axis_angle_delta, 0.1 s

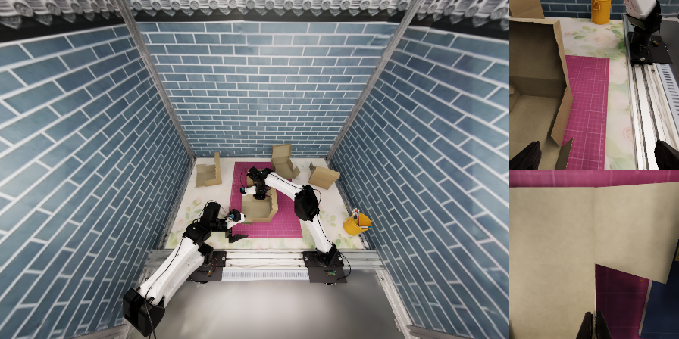R 332 38 61, 0 15 -99, 100 2 0, 4. L 117 107 165, 10 -91 -41, -99 -11 0, 94. Camera -123 62 884, 64 -1 -76, 0 -100 1

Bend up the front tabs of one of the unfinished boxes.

right position: -0.2 -0.1 0.0; rotation: 0.99 0.11 -0.01 0.4; gripper: 0.0
